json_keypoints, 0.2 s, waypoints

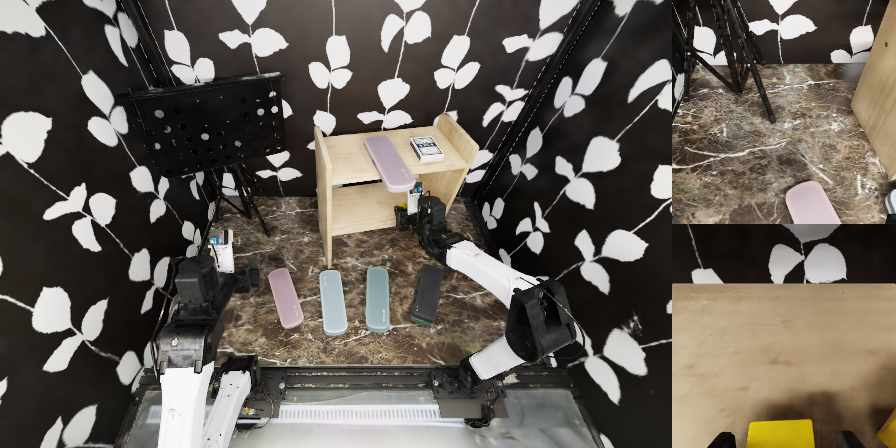R 464 -155 237, 91 17 -39, 18 -98 -1, 49. L 217 307 320, 90 0 -44, 0 -100 0, 90. Camera -138 79 887, 64 -2 -77, -1 -100 1
{"right": {"points": [355.0, -174.7, 283.8, 457.6, -121.0, 237.0, 469.8, -188.7, 236.7]}, "left": {"points": [109.3, 306.7, 372.8, 217.2, 251.7, 320.3, 217.2, 361.5, 320.1]}}

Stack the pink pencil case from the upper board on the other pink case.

{"right": {"points": [292.7, -193.4, 278.4, 395.2, -138.3, 233.0, 408.4, -206.3, 232.9]}, "left": {"points": [109.0, 306.8, 371.8, 216.6, 250.7, 319.6, 217.4, 361.0, 319.4]}}
